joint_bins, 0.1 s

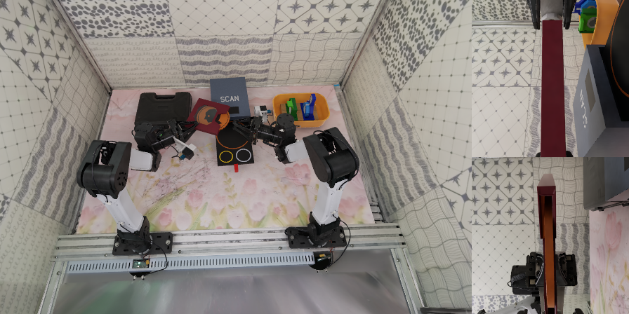R joints 20 107 44 63 -50 90, 378 -37 179, 35 94 -1, -2 0 -100, 26. L joints -7 103 37 65 55 92, 384 118 177, 47 -88 0, 0 0 -100, 13. Camera -187 -10 941, 49 -2 -87, -4 -100 0

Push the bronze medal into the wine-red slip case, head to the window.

128 128 128 128 128 128 73 128 128 128 128 128 128 0
